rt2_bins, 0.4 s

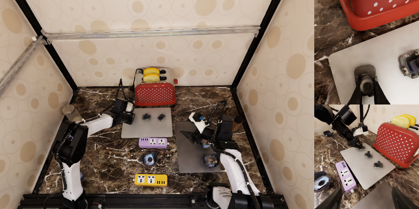R 293 -208 197, 59 75 -30, 79 -61 2, 76. L 471 94 39, 55 -25 -80, -41 -91 1, 18. Camera -110 -72 903, 61 0 -79, -4 -100 -3

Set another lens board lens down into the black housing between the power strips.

0 123 147 132 127 110 124 49 120 124 157 106 157 126 235
